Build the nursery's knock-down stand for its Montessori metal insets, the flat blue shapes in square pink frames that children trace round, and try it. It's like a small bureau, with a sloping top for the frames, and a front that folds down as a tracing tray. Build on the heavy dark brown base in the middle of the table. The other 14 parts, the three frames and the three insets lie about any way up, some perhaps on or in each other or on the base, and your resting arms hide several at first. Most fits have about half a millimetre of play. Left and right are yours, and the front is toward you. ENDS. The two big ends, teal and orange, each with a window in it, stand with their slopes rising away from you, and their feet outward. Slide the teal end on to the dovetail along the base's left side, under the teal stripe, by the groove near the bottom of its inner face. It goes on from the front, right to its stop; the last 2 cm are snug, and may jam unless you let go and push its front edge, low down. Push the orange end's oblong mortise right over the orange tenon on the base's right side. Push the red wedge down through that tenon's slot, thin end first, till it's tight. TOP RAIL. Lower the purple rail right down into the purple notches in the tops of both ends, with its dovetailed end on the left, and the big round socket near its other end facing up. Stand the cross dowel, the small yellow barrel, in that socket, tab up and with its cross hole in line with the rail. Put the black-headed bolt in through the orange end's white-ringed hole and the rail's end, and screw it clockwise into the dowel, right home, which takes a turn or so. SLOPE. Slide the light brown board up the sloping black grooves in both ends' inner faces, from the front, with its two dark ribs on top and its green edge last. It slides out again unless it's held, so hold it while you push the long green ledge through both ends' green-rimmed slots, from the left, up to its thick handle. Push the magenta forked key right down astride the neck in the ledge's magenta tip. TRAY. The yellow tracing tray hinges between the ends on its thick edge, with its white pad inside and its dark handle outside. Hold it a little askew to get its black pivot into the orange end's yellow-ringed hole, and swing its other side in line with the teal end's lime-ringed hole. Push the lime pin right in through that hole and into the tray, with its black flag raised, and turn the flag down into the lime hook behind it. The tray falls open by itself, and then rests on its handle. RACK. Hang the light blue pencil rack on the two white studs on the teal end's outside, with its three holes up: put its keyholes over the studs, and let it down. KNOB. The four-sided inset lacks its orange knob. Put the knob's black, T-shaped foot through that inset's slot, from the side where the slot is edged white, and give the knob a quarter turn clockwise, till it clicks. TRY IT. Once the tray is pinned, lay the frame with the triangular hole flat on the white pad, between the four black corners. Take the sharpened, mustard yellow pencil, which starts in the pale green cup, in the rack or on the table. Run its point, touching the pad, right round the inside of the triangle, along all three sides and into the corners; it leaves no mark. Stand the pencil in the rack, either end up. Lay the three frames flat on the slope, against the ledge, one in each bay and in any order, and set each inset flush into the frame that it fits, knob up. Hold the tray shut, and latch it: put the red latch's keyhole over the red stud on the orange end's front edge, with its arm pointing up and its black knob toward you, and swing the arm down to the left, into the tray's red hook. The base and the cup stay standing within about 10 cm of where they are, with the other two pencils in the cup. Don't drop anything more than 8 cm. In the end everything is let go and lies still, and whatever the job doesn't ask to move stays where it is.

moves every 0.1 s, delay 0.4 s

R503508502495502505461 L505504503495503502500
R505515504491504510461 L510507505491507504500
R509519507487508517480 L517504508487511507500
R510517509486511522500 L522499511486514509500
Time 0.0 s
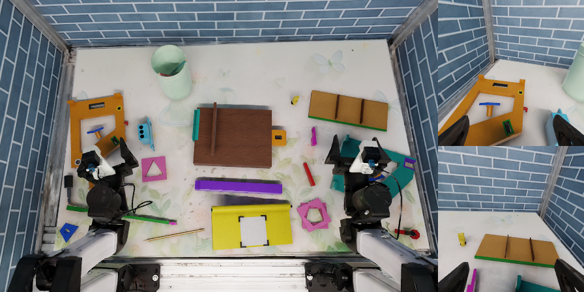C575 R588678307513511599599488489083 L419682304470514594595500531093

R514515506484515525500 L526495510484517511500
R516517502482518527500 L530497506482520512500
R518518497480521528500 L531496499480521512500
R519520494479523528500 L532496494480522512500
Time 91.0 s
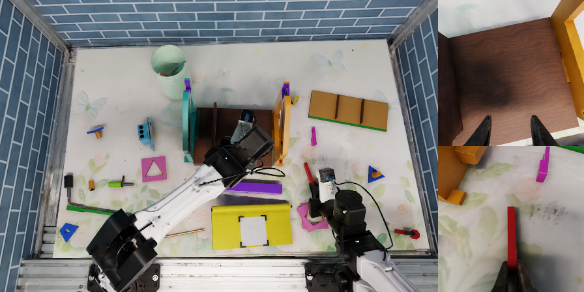C575 R568712279481570568597501525008 L514694306514586548596499473044

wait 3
R498492500499500501492
R496483500498500502492
R495472503494503508492
R495465507490507514492
R491474509480514523492
R487486508471518530492
R483494509466521534493
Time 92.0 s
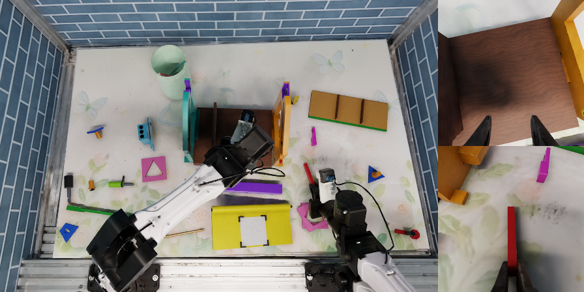C575 R567708280481570569597502525008 L514694306514586548596499473044

R483495510465524535492
R482487511466526534492
R482481514467527534492
R482480514465528533492
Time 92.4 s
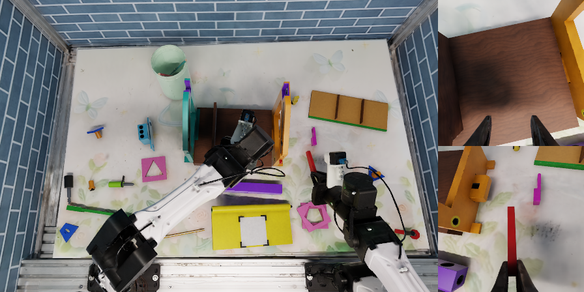C575 R564700288473578556595530503008 L514694306514586548596499473044

R483482512463529532492
R483483510462529531492
R483482509461530530492
R484481509459530528492
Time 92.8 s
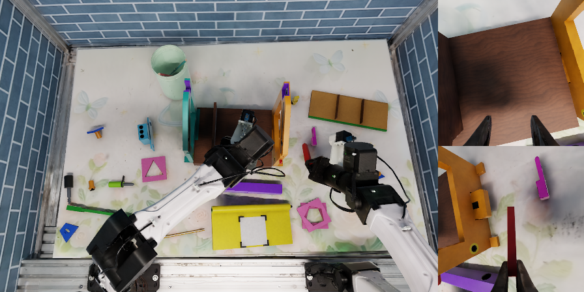C575 R561694296463582543581551473008 L514694306514586548596499473044

R484480509458530527492
R484480509458530526492
R485480508457530525492
R485481507458528523492
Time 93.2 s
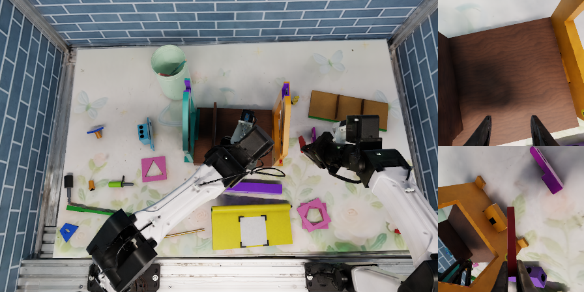C575 R556689306449582527550553431008 L514694306514586548596499473044

R486481507459527522492
R488485504465522519492
R490487502469519516492
R491492499476513512492
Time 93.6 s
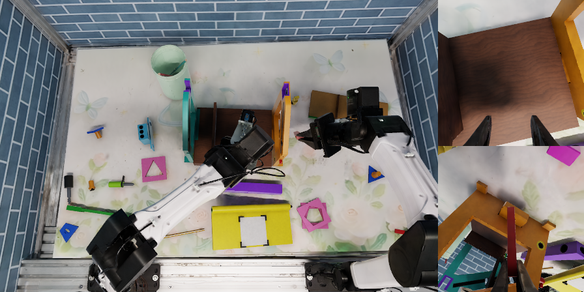C575 R553685313440578517522536409008 L514694306514586548596499473044

R490495498482509509492
R490499495487506507492
R490502494491503505492
R491502494493502505492
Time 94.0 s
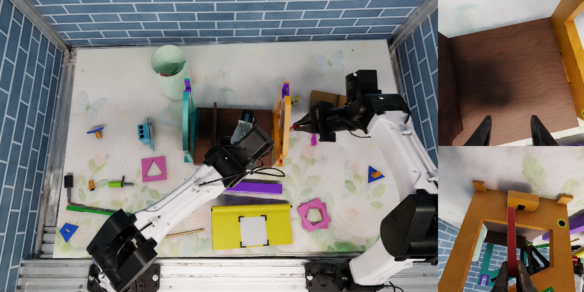C575 R551683319432572510499513401008 L514694306514586548596499473044

R491504492493501504492
R492504491493501504492
R494503492493500504492
R496501492493500504492
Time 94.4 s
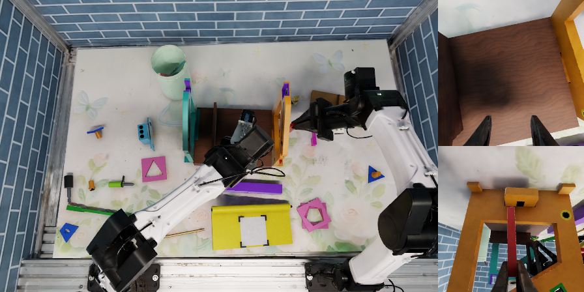C575 R550683319431572509495509400008 L514694306514586548596499473044

R496501492494500504492
R497500493494500504492
R497499492494500504492
R497500493494500503492
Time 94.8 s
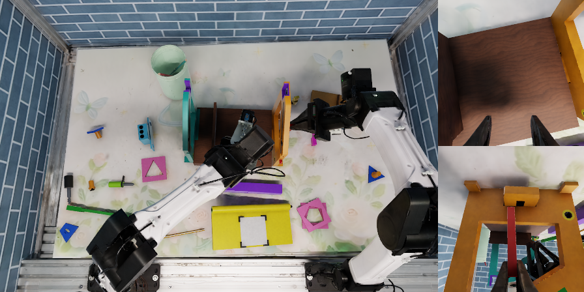C575 R549684319431571509495508400008 L514694306514586548596499473044

R498499495496501502492
R500498498
R500498500
hold
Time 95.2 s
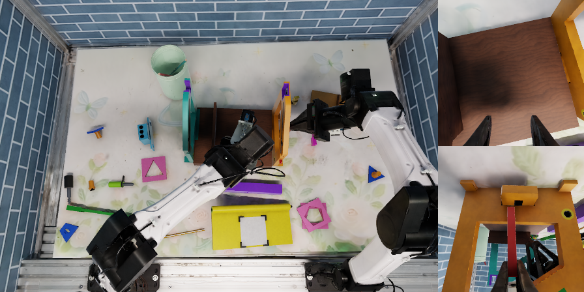C575 R548685318429570507495505400008 L514694306514586548596499473044

hold
hold
hold
hold
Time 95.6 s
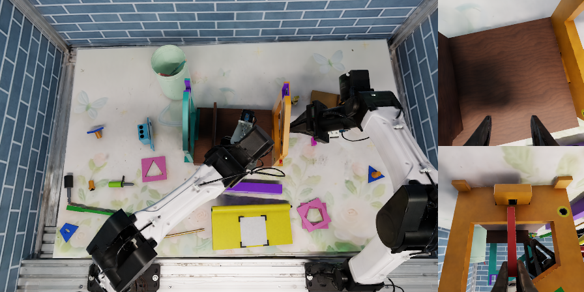C575 R548685317428569505495502400008 L514694306514586548596500473044

hold
R498504499500500499492
R496509499
R497509499
R498508498
R499505499
R500504499
R500504499
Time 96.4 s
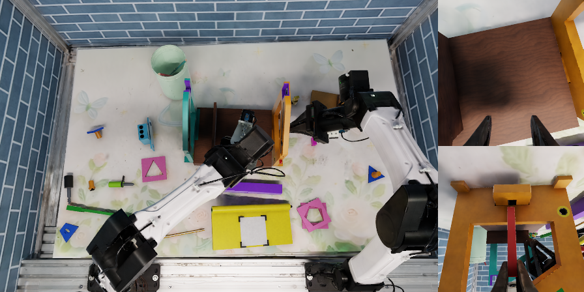C575 R547686317428569505494502400008 L514694306514586548596500473044

R500504499
R500503498
R500502499
hold
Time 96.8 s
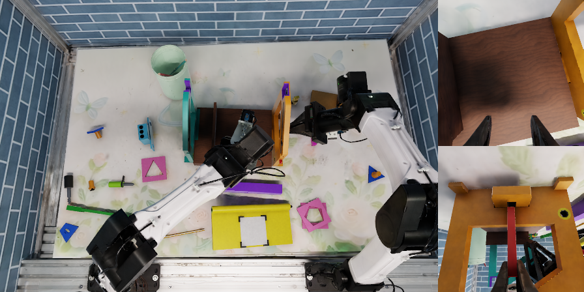C575 R547686317428569505494502400008 L514694306514586548596500473044

hold
hold
hold
hold
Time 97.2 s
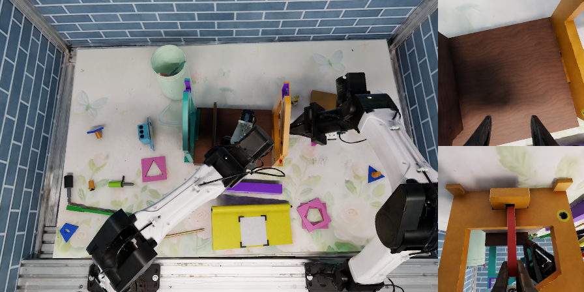C575 R547687317428569505494501400008 L514694306514586548596500473044

hold
R499501501500499500492
R497503501
R497505501
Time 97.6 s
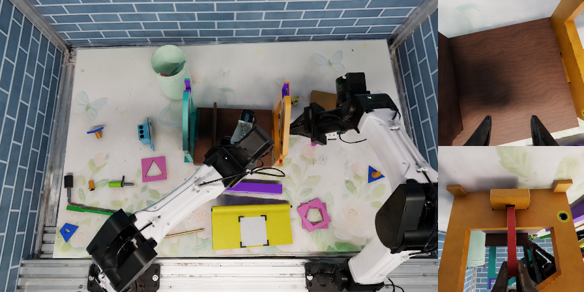C575 R547687317429570505494501400008 L514694306514586548596500473044

R497508502
R498510502
R499512501
R499514500
R499516499
R498516499
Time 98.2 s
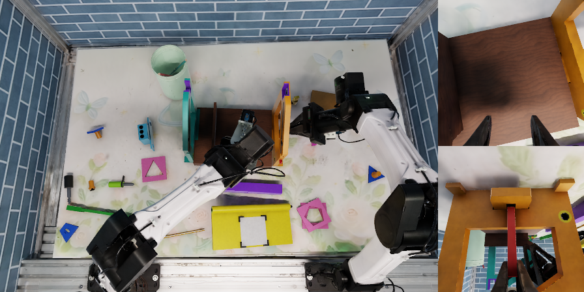C575 R546687317429570505495503400008 L514694306514586548596500473044

R498518499
R498521499497500499492
R499522498497500499492
R499525498497500498492
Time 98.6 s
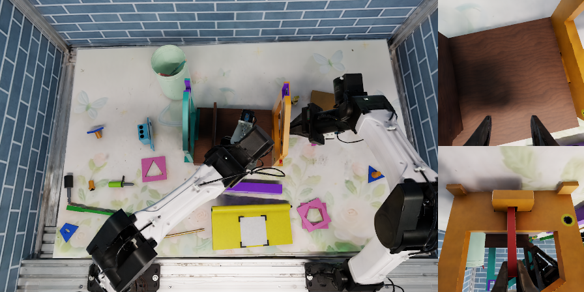C575 R546688317428569506495504400008 L514694306514586548596500473044

R499527498497500498492
R498528497497499498492
R500500500500500500492
hold
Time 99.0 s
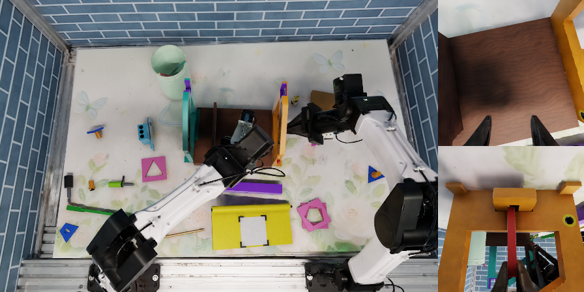C575 R545688318427568507494504400008 L514694306514586548596500473044

hold
R500502500
R503501498499499498492
R506499496497499496492
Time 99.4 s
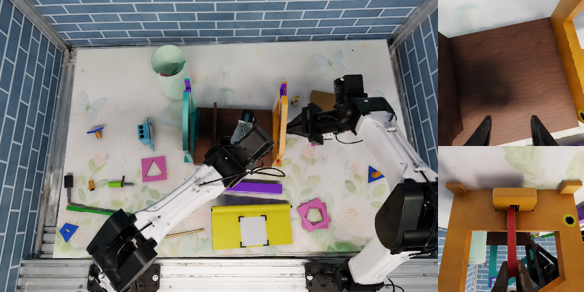C575 R545688317426567507494504400008 L514694306514586548596500473044

R508497497497499496492
R508495499498499497492
R507493500
R505492501501499501492
R504492501
R505491502502500502492
R505491503
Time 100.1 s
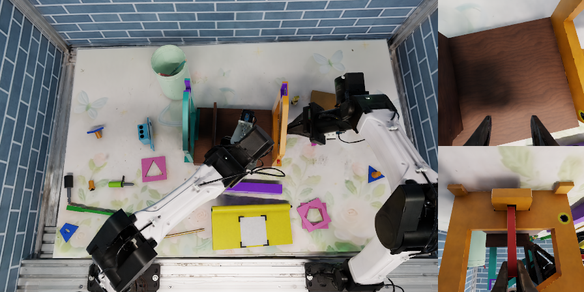C575 R546686317429570505494502400008 L514694306514586548596500473044

R504491504503500502492
R503491503503500502492
R502491503502500502492
R502491503503500502492
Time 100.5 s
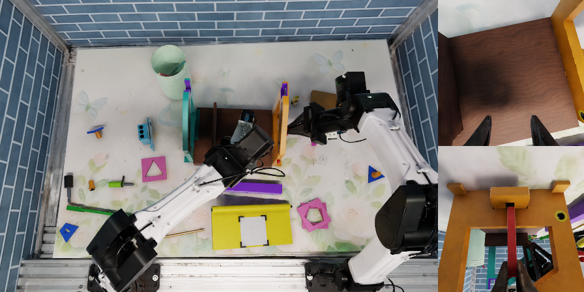C575 R547686317429571505494501400008 L514694306514586548596500473044

R502491503503500502492
R502492502
R501492502
R499493501
R498494501
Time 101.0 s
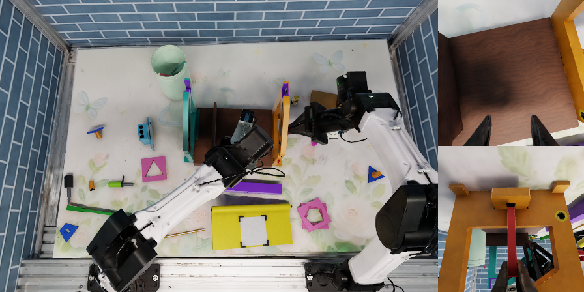C575 R548686317429571505494502400008 L514694306514586548596500473044

R498496500
R499498500
hold
hold
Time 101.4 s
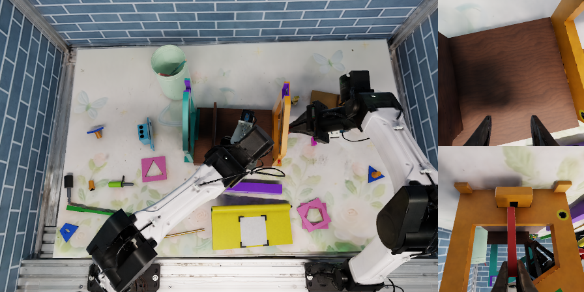C575 R548684317429570507494504400008 L514694306514586548596500473044

hold
R497508498498499499492
R494515497497499498492
R494515497497499498492
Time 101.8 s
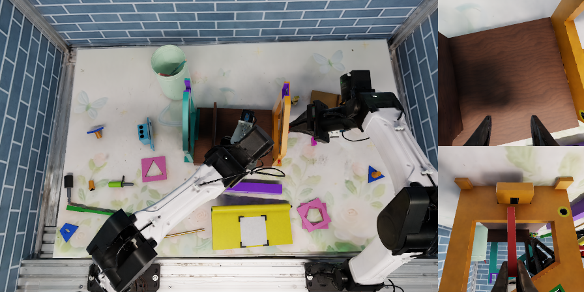C575 R548684317428569507494504400008 L514694306514586548596500473044

R497515498497500498492
R498515497496500498492
R499515497496501498492
R499515497496501498492
R499515497496501498492
R500514497496501498492
R501511499496501498492
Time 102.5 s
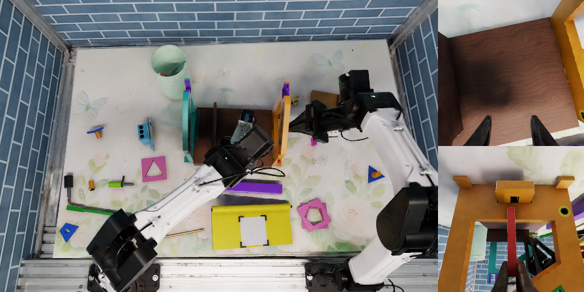C575 R547684317428569507495505400008 L514694306514586548596500473044

R501509500497501498492
R501507500
R500503500
hold
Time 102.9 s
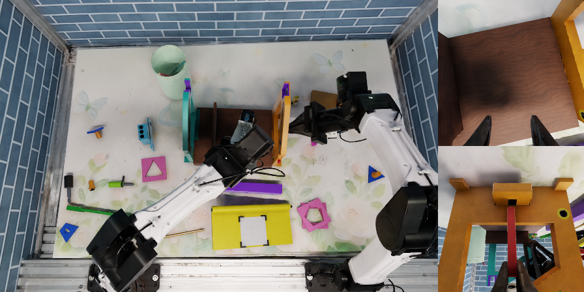C575 R547686317429570506495502400008 L514694306514586548596500473044

hold
hold
R498502500500499501492
R496503500
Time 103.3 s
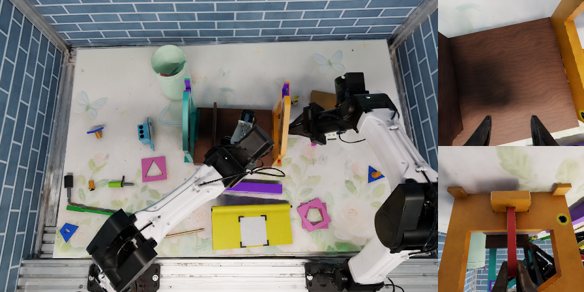C575 R547688317430571505494501400008 L514694306514586548596500473044

R496505500
R496506500
R497508499
R497511499
R498512499
R499512500
